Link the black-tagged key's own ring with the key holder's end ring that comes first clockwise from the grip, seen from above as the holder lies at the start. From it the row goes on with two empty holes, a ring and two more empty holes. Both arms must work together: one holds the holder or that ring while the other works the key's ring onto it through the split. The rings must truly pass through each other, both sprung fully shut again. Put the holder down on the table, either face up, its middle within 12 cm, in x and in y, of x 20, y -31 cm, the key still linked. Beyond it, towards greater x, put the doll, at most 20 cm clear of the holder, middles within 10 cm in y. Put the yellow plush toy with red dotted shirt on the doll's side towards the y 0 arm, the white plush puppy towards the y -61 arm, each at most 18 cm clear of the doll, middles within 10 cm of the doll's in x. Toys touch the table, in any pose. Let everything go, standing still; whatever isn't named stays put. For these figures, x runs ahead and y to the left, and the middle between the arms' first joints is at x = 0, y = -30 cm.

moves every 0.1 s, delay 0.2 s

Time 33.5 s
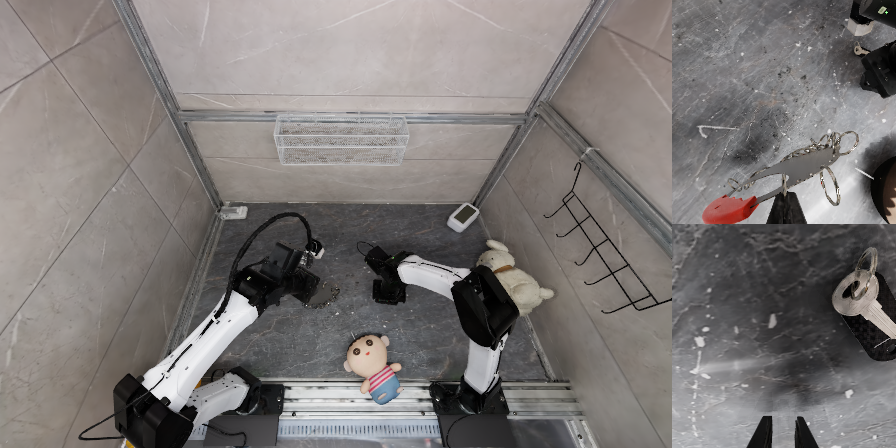C551 R543720347502600502599499486014 L484672342541580544581489443002

hold
hold
hold
hold
hold
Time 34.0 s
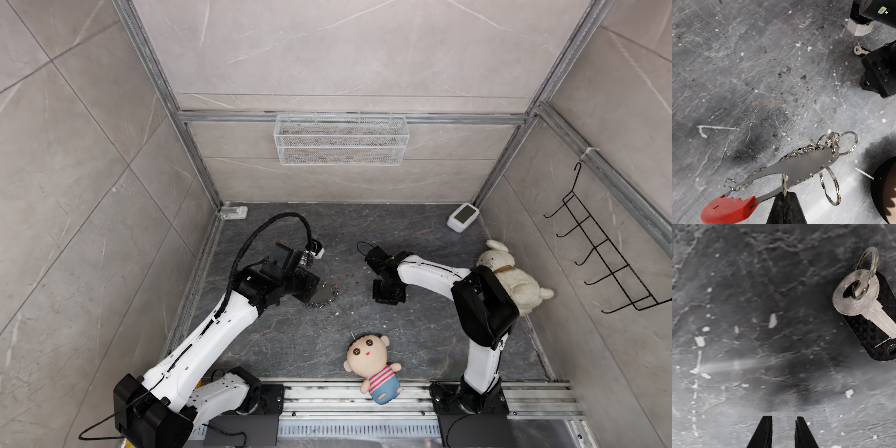C551 R542720347502600502599499486014 L484672342541580544581489443002

hold
hold
hold
hold
hold
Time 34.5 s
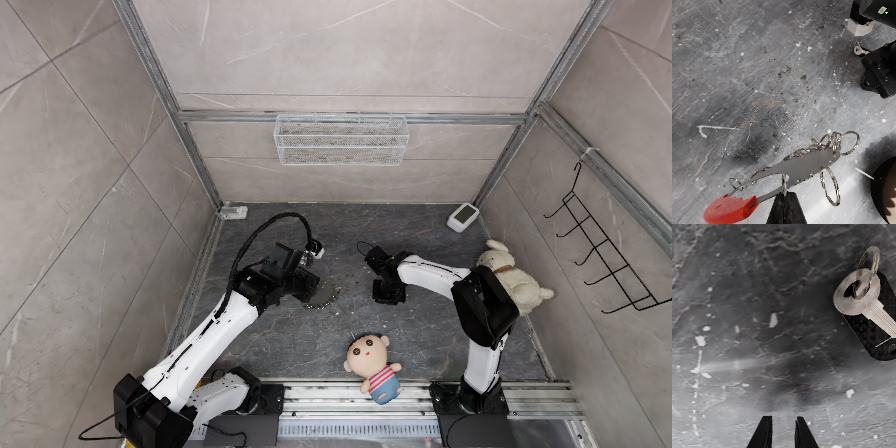C551 R542720347501600502599499486014 L484672342541580544582489443002

hold
hold
hold
hold
hold
hold
